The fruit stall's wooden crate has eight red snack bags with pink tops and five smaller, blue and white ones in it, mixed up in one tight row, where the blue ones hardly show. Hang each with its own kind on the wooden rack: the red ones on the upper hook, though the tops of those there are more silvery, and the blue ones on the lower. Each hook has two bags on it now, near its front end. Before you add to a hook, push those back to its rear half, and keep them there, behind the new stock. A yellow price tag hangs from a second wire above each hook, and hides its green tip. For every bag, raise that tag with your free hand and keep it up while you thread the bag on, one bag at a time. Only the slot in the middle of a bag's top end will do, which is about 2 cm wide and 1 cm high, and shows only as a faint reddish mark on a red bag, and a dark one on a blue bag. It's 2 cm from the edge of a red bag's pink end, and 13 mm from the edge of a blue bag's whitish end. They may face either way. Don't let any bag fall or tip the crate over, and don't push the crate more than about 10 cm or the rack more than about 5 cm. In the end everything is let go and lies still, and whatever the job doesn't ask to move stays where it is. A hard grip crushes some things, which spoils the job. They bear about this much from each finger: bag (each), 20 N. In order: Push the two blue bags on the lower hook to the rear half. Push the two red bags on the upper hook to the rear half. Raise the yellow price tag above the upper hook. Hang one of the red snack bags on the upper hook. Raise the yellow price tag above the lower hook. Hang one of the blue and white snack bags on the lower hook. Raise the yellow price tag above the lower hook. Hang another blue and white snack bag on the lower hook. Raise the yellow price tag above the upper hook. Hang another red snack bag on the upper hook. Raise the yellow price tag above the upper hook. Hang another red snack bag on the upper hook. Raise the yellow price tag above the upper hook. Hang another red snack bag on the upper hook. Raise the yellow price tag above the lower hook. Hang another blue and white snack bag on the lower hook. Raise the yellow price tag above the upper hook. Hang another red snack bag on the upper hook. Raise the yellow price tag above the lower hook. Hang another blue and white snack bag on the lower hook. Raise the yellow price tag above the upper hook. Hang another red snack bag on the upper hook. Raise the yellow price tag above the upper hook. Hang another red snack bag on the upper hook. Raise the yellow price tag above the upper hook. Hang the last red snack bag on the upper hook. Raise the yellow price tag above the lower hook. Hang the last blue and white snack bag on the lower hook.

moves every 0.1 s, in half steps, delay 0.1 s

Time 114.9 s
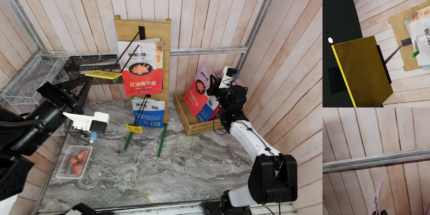C547 R556610407476484596594521527003 L453557336555478581478589539002

R473468440505480499500
R472472441505480499500
R471468436505478499500
R467460419508476498500
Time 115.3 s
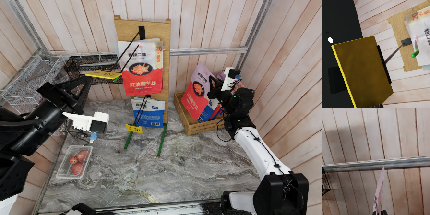C547 R551606396466483592591519537003 L453557336555478581478589539002

R475458433510480499500
R473452432512480500500
R473460432509478501500
R468462425506476501500
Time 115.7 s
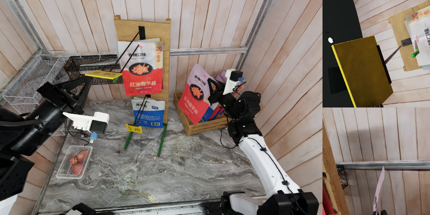C547 R547600386455481588586516547003 L453557336555478581478589539002

R476468439506480501500
R473466437506480501500
R472468434504478500500
R468466425504476500500
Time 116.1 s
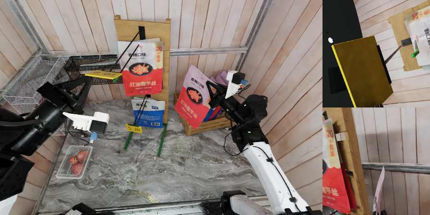C547 R542596376446480582581514557003 L453557336555478581478589539002

R477468442504482500500
R471464439506482501500
R467462438504480500500
R462456428504476500500
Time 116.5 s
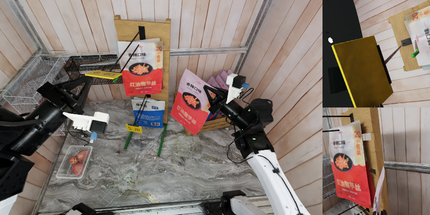C547 R537593366437480575574513566003 L453557336555478581478589539002

R476454443508482502500
R473448440511482502500
R467448438511480502500
R454448428509476501500
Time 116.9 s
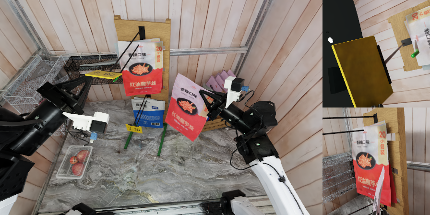C547 R531590357428480567566512574003 L453557336555478581478589539002

R450444424512476500500
R451444426512476500500
R452448432512478500500
R474462459510488499500
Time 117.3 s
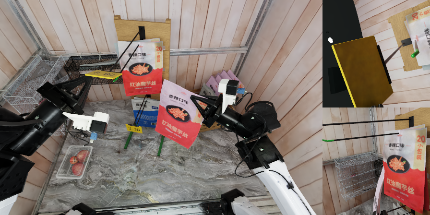C547 R520585345417479553552510585003 L453557336555478581478589539002

R471464462510490499500
R467462462510490499500
R454454449512484500500
R468460467511490502500
